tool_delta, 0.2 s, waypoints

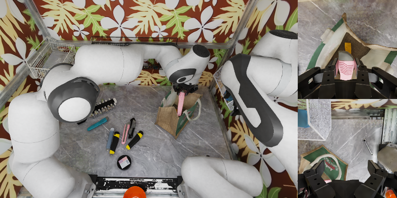R 356 506 378, 2 100 4, -1 4 -100, 85. L 196 618 550, 0 98 22, 100 2 -9, 31. Camera 887, 0 77 63, 100 -1 0

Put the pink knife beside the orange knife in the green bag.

R500500500 L493500533500501500469
